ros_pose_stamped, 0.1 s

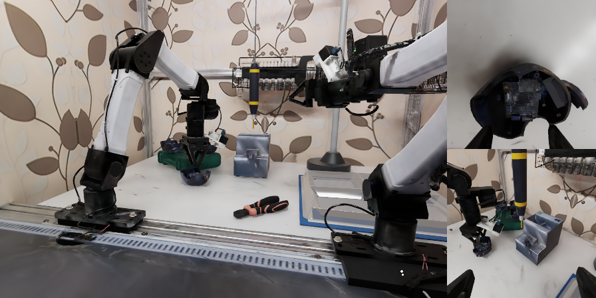R 274 -155 289, 69 71 -14, 72 -69 -2, 97. L 336 191 76, -2 2 -100, -81 -59 0, 49. Camera -508 -114 287, 96 23 -18, 24 -97 0
right_pose: {position: {x: 0.2739, y: -0.1550, z: 0.2886}, orientation: {x: -0.697, y: -0.289, z: -0.601, w: 0.263}}
right_gripper: {position: 0.0970}
left_pose: {position: {x: 0.3364, y: 0.1909, z: 0.0763}, orientation: {x: -0.892, y: 0.451, z: 0.014, w: 0.004}}
left_gripper: {position: 0.0495}

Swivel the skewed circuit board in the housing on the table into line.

right_pose: {position: {x: 0.2737, y: -0.1549, z: 0.2885}, orientation: {x: -0.697, y: -0.288, z: -0.601, w: 0.263}}
left_pose: {position: {x: 0.3388, y: 0.1877, z: 0.0774}, orientation: {x: -0.893, y: 0.451, z: 0.005, w: 0.000}}
left_gripper: {position: 0.0493}
